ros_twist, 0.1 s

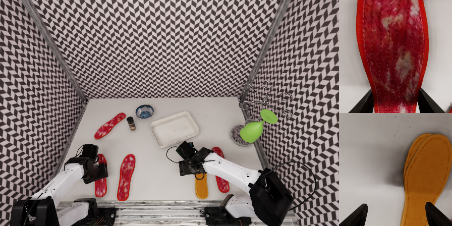R 196 -155 61, 24 3 -97, 11 -99 0, 81. L 179 316 23, 15 5 -99, 33 -94 0, 60. Camera -117 -56 896, 63 1 -78, -1 -100 -2

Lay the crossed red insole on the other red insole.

right_twist: {linear: {x: 0.161, y: 0.205, z: 0.027}, angular: {x: 0.11, y: -0.50, z: 0.52}}
right_gripper: {position: 0.082}
left_twist: {linear: {x: -0.004, y: -0.085, z: 0.122}, angular: {x: -0.05, y: -0.02, z: -0.20}}
left_gripper: {position: 0.040}
